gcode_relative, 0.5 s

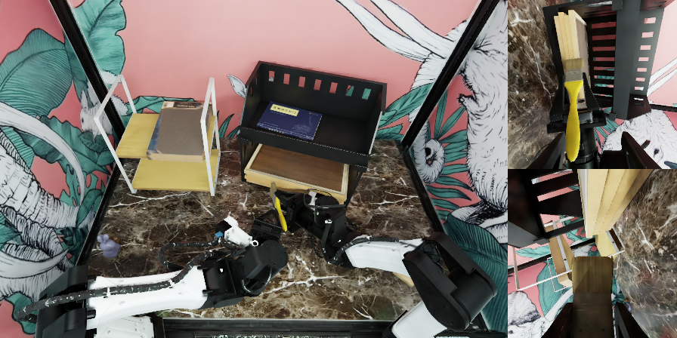R 358 -18 154, 70 67 -23, -37 6 -93, 37. L 240 12 232, 91 -27 -30, 27 -14 95, 53. Camera -120 52 880, 63 0 -77, 1 -100 0

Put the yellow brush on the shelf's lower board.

T1 G91 G1 X0.1 Y0.3 Z0.0 A-0.1 B0.4 C0.1 S0.0
T2 G91 G1 X0.4 Y-0.4 Z0.2 A-0.1 B-0.3 C-0.1 S53.7
